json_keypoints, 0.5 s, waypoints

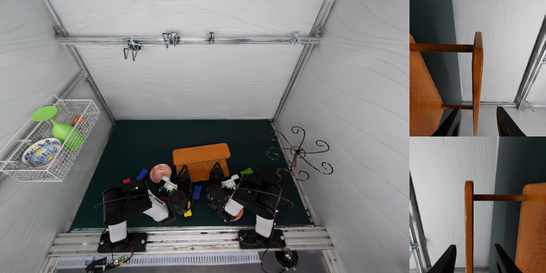R 295 -121 133, 99 -13 -2, -2 -1 -100, 42. L 276 35 144, 100 -6 1, -1 5 100, 41. Camera -131 -45 879, 64 -2 -76, -2 -100 1
{"right": {"points": [176.2, -105.5, 135.0, 295.8, -120.5, 164.1, 294.6, -121.0, 101.8]}, "left": {"points": [156.2, 42.2, 142.6, 275.8, 36.3, 174.2, 276.2, 33.2, 113.0]}}

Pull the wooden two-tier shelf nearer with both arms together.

{"right": {"points": [162.1, -101.1, 140.2, 281.5, -115.1, 170.2, 281.2, -114.6, 108.6]}, "left": {"points": [141.9, 43.2, 142.6, 261.4, 31.1, 173.3, 261.2, 30.5, 111.4]}}
